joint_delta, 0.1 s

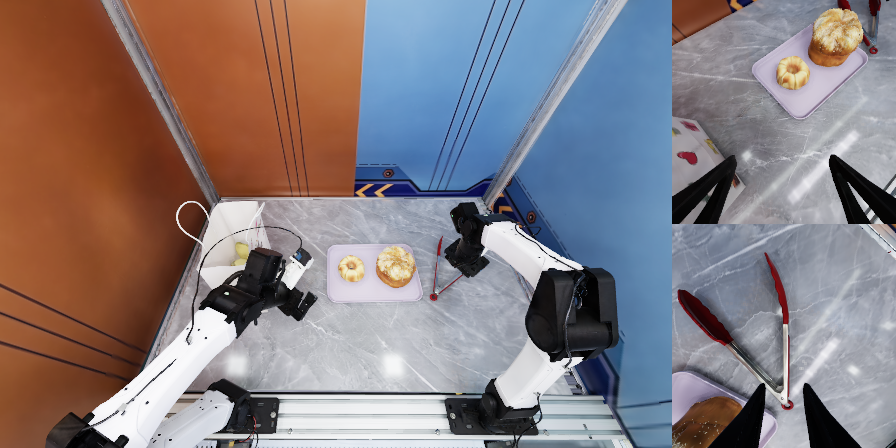R joints 4 105 80 -59 11 58, 361 -315 91, 12 -19 -97, -82 -57 1, 39. L joints -22 62 45 -35 11 13, 262 160 153, 50 -41 -76, -64 -77 0, 94. Camera -54 60 793, 64 1 -76, 1 -100 0

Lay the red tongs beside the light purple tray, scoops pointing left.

R494513484552499488499 L500500500500500500501
